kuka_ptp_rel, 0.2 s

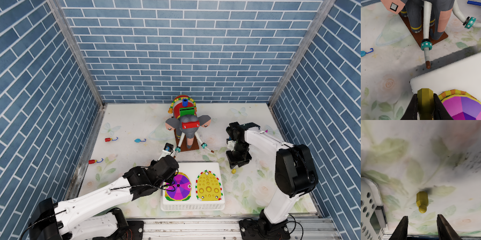R joints 17 103 72 -69 -1 5, 267 -226 60, -17 -3 -99, 18 -98 0, 38. L joints -56 62 45 -33 -26 -25, 224 105 159, 68 -22 -70, -35 -94 -4, 19. Camera -123 63 882, 64 -2 -77, -1 -100 1

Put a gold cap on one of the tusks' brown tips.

R: PTP_REL {A1 0.08, A2 -0.01, A3 -0.02, A4 -0.18, A5 0.13, A6 -0.07}
R: GRIP(37.1)
L: PTP_REL {A1 1.87, A2 3.12, A3 -0.82, A4 4.70, A5 1.71, A6 2.91}
L: GRIP(13.4)
